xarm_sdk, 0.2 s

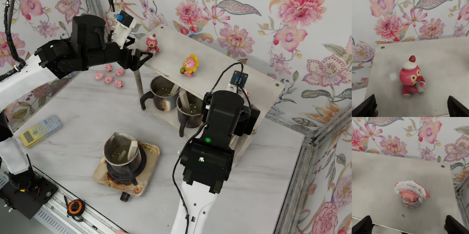R 435 -247 404, 92 9 -37, 9 -100 0, 88. L 491 93 393, 88 -27 -38, -29 -96 0, 90. Camera 51 -301 880, 47 28 -84, 51 -86 0
right.set_servo_cartesian([434.5, -246.9, 403.7, 179.8, -68.0, 5.6])
right.set_gripper_position(805)
left.set_servo_cartesian([491.2, 92.7, 392.8, 179.9, -67.5, -16.8])
left.set_gripper_position(817)

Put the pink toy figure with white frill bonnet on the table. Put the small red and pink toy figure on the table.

right.set_servo_cartesian([478.2, -243.3, 387.9, 179.6, -69.0, 6.1])
right.set_gripper_position(799)
left.set_servo_cartesian([526.7, 81.4, 383.3, 179.8, -68.8, -16.8])
left.set_gripper_position(806)
